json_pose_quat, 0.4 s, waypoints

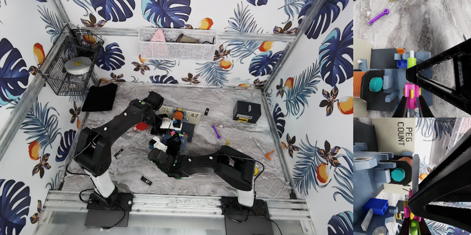R 288 13 144, 97 -19 -16, 15 -2 99, 10. L 302 51 153, 0 -55 -83, -97 19 -13, 14. Camera -144 17 936, 56 0 -83, 3 -100 2
{"right": {"position": [0.288, 0.013, 0.144], "rotation": [0.503, 0.585, 0.486, 0.411], "gripper": 0.010}, "left": {"position": [0.302, 0.051, 0.153], "rotation": [0.180, 0.595, -0.750, 0.227], "gripper": 0.014}}

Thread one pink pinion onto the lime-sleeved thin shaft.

{"right": {"position": [0.289, 0.013, 0.145], "rotation": [0.501, 0.588, 0.483, 0.412], "gripper": 0.000}, "left": {"position": [0.303, 0.048, 0.151], "rotation": [0.176, 0.595, -0.753, 0.221], "gripper": 0.013}}
